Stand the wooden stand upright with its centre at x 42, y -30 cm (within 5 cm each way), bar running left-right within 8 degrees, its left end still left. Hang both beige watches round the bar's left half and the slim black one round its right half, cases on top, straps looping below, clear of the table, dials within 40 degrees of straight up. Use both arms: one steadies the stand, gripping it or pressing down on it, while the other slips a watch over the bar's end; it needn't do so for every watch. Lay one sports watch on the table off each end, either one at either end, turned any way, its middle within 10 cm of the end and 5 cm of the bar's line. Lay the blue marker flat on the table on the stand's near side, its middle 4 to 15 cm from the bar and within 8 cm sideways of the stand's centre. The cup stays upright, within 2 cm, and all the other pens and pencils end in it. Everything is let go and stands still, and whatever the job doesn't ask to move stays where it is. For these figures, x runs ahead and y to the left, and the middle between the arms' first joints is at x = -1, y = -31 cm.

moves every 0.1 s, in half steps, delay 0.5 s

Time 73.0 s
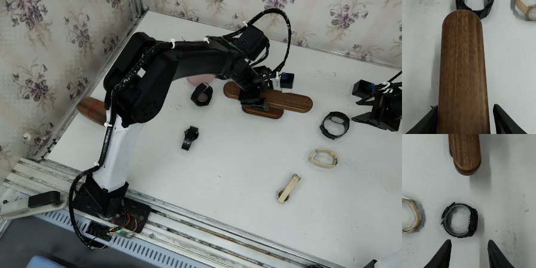C560 R597654354458581542533471590044 L545665372564576499473522406058

L503490501503500497493
L503490501503500497493
L505490502
L505490502
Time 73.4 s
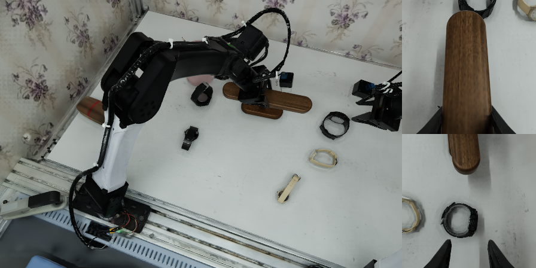C560 R597654354458581542533471590044 L544665372565576501475522406049

L505490502
L505490502
L505490502
L504492500
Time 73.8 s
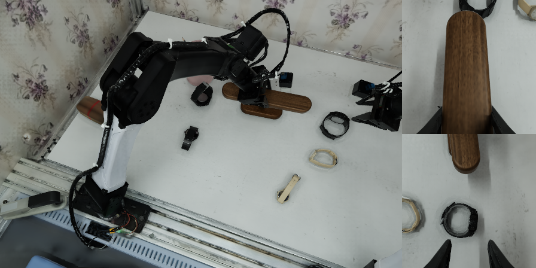C560 R597654354458581542533471590044 L544665372565576502475523406049

L503494501
L503496501
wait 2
L502494499
L502492499
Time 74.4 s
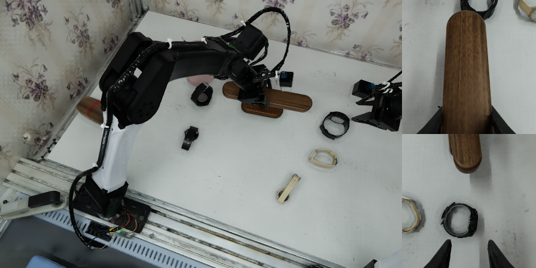C560 R597654354458581542533471590044 L544664372565576502476524406049

L502484499
L504478500
L508478499500506500490
L514478497500508500490
L517486494498512501490
L519500488496514501490
L518516485495516504490
L515532484492514507490
L509550484490512508490
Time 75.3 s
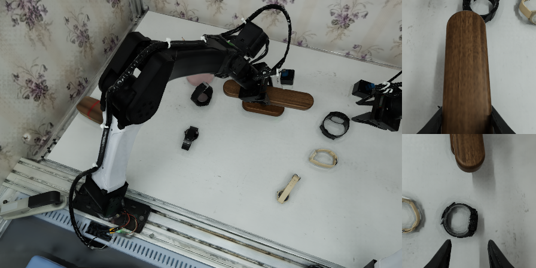C560 R597654354458581542533471590044 L546660373567575503476526407049

L505562485491510510490
L501560487490508508490
L500558489490506508490
L500556489490506508490
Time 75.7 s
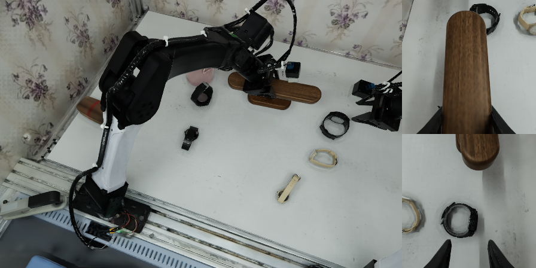C560 R597654354458581542533471590044 L549655373569573502472529408049

L500556489490504508490
L500554489490504508490
L500552489492504507490
L500552489492504507490
